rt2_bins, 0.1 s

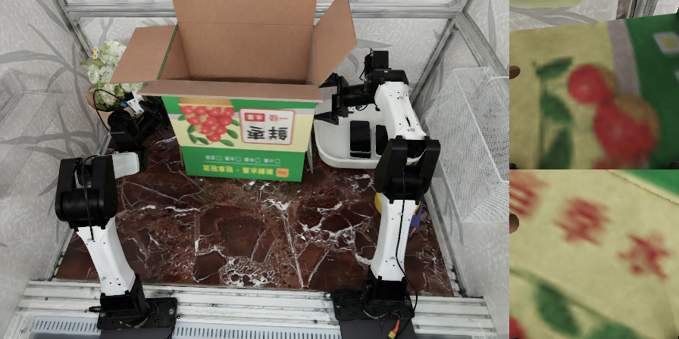R 521 -199 237, 31 85 -43, -89 9 -45, 93. L 554 225 247, 80 -58 15, -17 1 98, 92. Camera -143 -19 878, 56 1 -83, -3 -100 -3

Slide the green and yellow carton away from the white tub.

0 128 128 128 128 128 128 0 128 128 129 128 128 129 2
